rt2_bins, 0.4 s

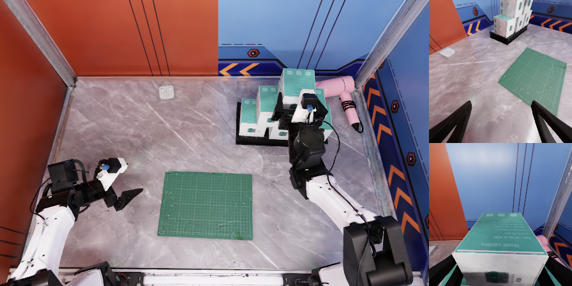R 482 -238 267, 100 -6 2, -6 -100 0, 92. L 287 246 133, 50 -71 -51, -82 -58 1, 93. Camera 6 -14 950, 44 1 -90, 1 -100 -1

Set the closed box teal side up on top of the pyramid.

0 108 130 131 129 126 133 0 128 128 128 128 128 128 0
